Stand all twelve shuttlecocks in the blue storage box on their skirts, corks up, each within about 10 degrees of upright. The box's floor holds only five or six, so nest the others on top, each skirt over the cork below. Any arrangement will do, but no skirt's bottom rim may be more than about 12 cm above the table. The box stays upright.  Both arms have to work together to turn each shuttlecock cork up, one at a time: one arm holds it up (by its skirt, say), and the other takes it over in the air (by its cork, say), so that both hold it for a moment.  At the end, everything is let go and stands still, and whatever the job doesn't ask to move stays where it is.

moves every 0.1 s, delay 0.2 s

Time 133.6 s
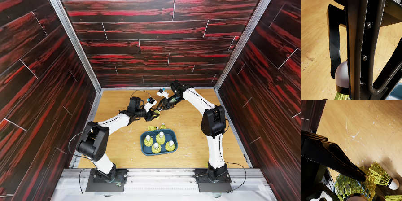C551 R507676368421559481546576546044 L507681365584545530542478412046

R502504501500501498490
R502501501501501499490
R501500500501500499490
R501499500500500499490
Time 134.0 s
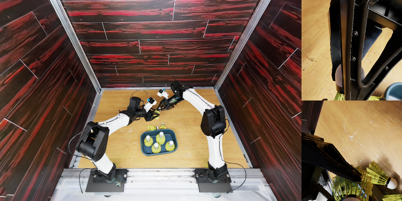C551 R508678369422560482548575545029 L507681365584545530542478412046

R501498500501500500490 L500501499499500500505
R501498500501500500490
R501498500501500500495
R501498500501500500495
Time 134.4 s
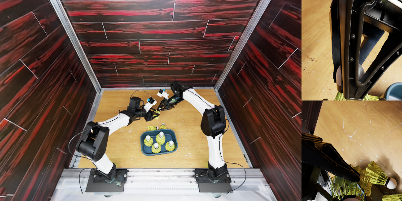C551 R508678369422560482548575545024 L506681365584545530543478412045

R501498500501500500495
R501498500501500500505
L499502497499501501540
L497503494498502501540
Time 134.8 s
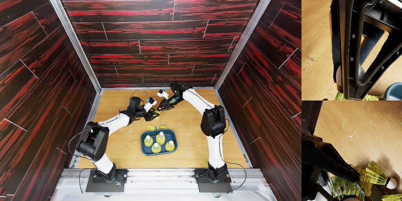C551 R508678369422560482548575545025 L506681365584545530543478412045

R507499494503501494500 L491501488498504502524
R512499488506503489500 L485499483498506502500
R525495467509503482500 L472494477501510503500
R533488450510503478500 L462491473504513505500
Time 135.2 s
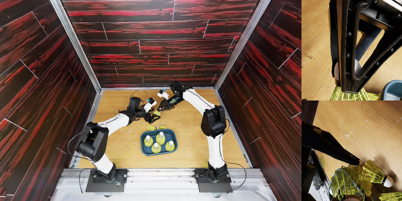C551 R510680367426565484553572545025 L505680363584546528541478412085

R539483440513501475500 L459498472513521508495
R541481438515501474500 L462506472519529510495
R533487440518497473500 L468520478527536509490
R524493442519493472500 L472527484533540506490
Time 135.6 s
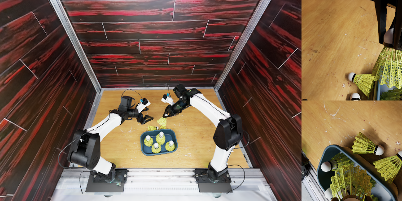C551 R521673349442581495567551555025 L492676359584549523531490405081

R499497447524486474500 L474546489534538501490
R481499451528481477500 L474560490534535497490
R471503448524477483500 L476564492523525495490
R470504447519477489500 L478564491512516495490
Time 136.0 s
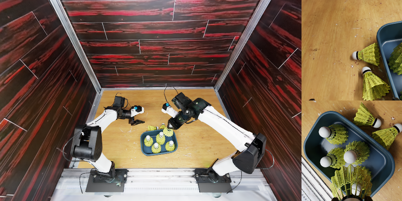C551 R520668327462592509562518577025 L481687358587549510499523403066

R482504470512487494500 L488542491506510495490
R492501492507496498500 L496521491503506495490
R498500507504502500500 L502505492502504495490
R499499508503503500500 L503502493499503495490
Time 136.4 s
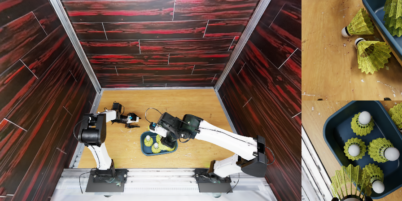C551 R512669311468594513542502591025 L475703358588547506488534407051

R498499506 L502503492497502496490
R497500505 L502503492496502496493
R497500504 L502504493495501497500
R497500503 L501505493494500498500
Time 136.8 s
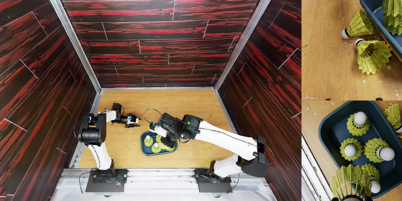C551 R513669313469594516543499590025 L476702358589545505487538409037

R498500502 L500505495495500499500
L500503497497500500500
hold
hold
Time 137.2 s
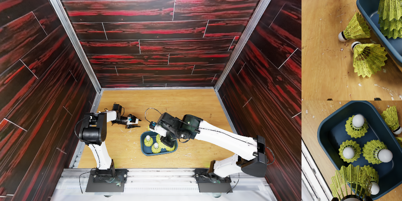C551 R512669313468593516544499590025 L476703356590543503487534407037

hold
hold
R487501505501501502500 L505501506502499499500
R474502510502501505500 L510503511504497497500
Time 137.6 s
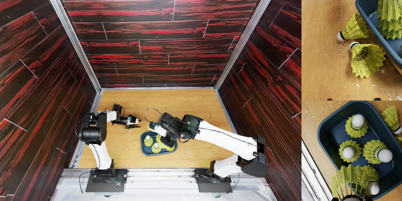C551 R512669313469594516544499590025 L476703356590543503487534407037

R463511514503501506500 L519509512505497497500
R457519516503500507500 L525515512505496497500
R466531512503499506500 L532515510504498498500
R477541506503499505500 L534514510503497499500
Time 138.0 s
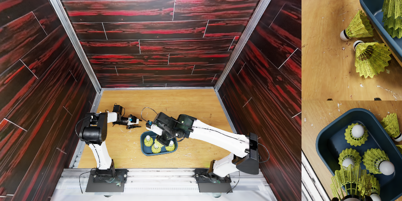C551 R504674317467593518546499589025 L479706357591541506490535407037

R491548499501498502500 L531511511503497500500
R496548497 L528511510503497501500
R500538495500498499500 L521509507503498501500
R504529493499498498500 L516507503502500501500
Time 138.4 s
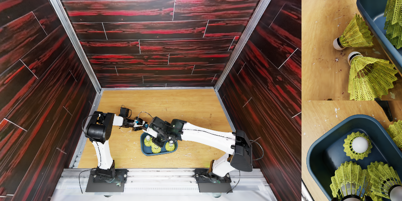C551 R502688319466592518546499589025 L489711356592539503489533406037

R502516495 L509504504503500501495
R501509495 L505502505503499501495
R500506495 L503501506503498501492
R501506495 L503500506503498501492
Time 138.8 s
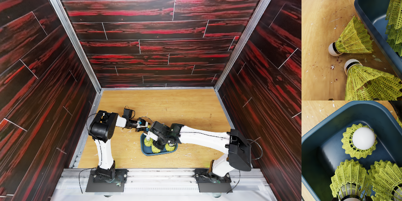C551 R503694318467593518546499589025 L493713355592539502488533406033

R502506495 L503501505503499501492
R502506494 L502501504503499502492
R502505495 L502502503503499502492
R501503496 L501502503502499502492
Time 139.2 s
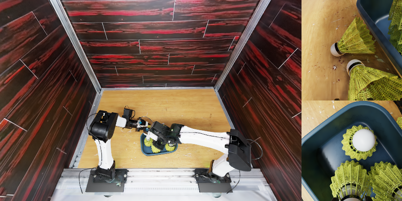C551 R503695318467593518546499589025 L493712356592539503489534407021

R500502498 L501501502501499501492
R500500499 L500500501500500500494
L500500500500500500495
L500500500500500500495
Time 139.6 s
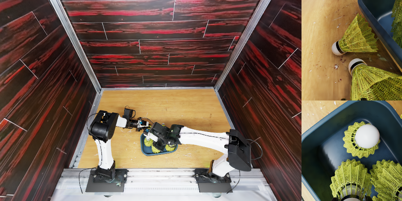C551 R503696317468593517545499589025 L493713357592540505489535407009

L500500500500500500495
hold
hold
hold
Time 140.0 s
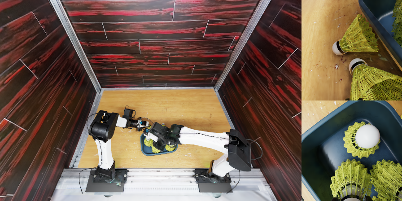C551 R503696317468593517545499589025 L493713357592540505489535407004

L500500500500500500506
R500500500500500500524 L495495498499502500500
R500500500500500500524 L491490498498503500500
R506494496497502498514 L486478510506502501500
R512487492494503496500 L483467522515500502500
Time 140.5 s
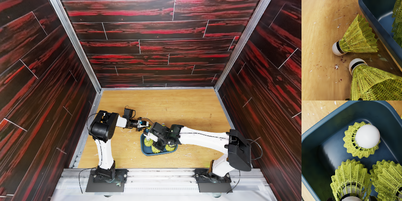C551 R503696317468593517545499589047 L493713356591540503488534407004

R517474493490509497516 L491450529531499501500
R518461496486515500516 L503438531545499500500
R523458507481526504509 L513432525553498497500
R531460515476535507500 L518432518555497495500
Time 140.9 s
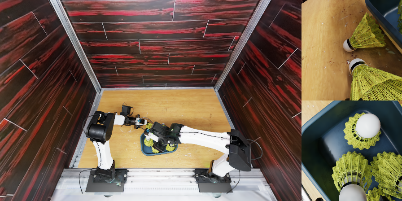C551 R505692316472595512548503587063 L490704362591540512488552415004

R537467520473542507500 L520435512555496493500
R537472519470544507500 L519432511556495490500
R534472519470545508500 L517431509556494487500
R533470520470545509500 L516429506555494484500
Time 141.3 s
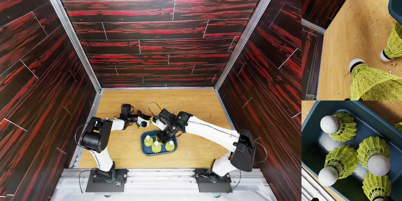C551 R515683325469595504577523559063 L497691364592527528491586449004

R530471521469545511500 L515445503543496486500
R527472523468546512500 L513466502530498489500
R517477527465544513500 L507481502518499493500
R507480532464543514500 L502485502511498496500
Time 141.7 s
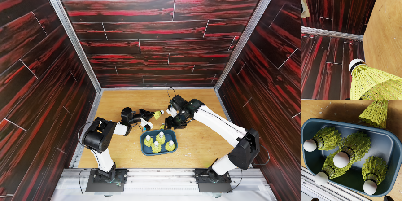C551 R526675336459591498591541509063 L503679364594503535502599487004

R498482537462540514500 L499485502508498497500
R494483539460539515500 L498487502506498498500
R492482541460536515500 L498489502505498498500
R493483541459534515500 L498490502504498498500
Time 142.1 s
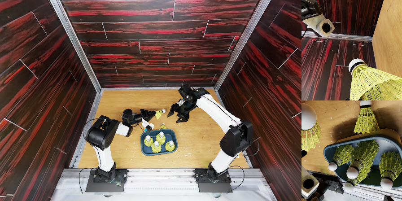C551 R528671351446583491578546458063 L504678364594499534504600493004

R495486541469526513500 L498491502504498498500
R497490540478520511500 L499493501
R499491522486512507500 L499495500
R500491506490507505500 L499497500
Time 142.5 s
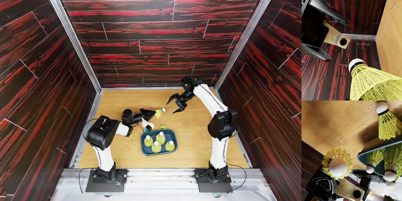C551 R527669369433573488556540427063 L504676364593496536505600497004

R501492496492504503500 L500498500
R500492494494502503500 L500498500
R501493496495502503500 L500498500
R501493497496502503500 L500498500
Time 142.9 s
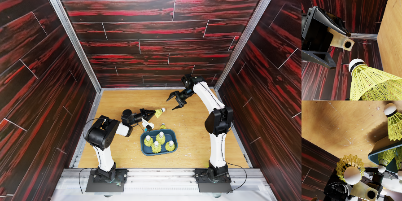C551 R527669372430571488551537422063 L503676364593496536506600497004

R501494497497502502500
R500496498
R500497499
R501498500
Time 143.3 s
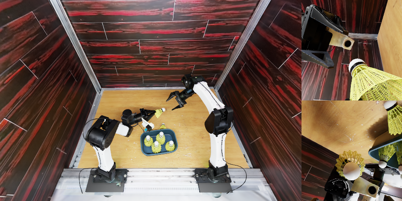C551 R526668371429569486549535421063 L503676364593496536506600497004

hold
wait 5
R489501504502501505500
R479503509503502511500
R470514505501501512500
